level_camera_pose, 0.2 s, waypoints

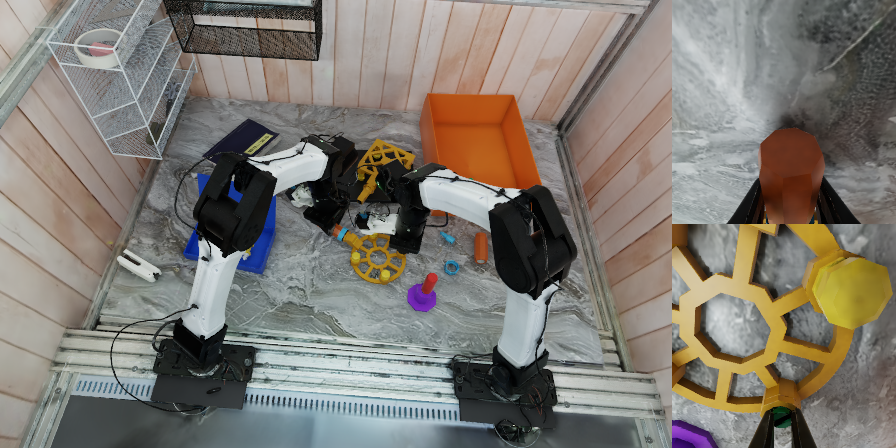R 168 859 459, 1 100 -2, 29 2 96, 13. L 1 869 523, 14 99 -10, 56 1 83, 30. Camera 894, 1 85 52, 100 -1 0
R542715365501600498529502596013 L500717381514599490556501583030

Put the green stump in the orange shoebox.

R542713365501600499469502595007 L500717381514598490556500583000
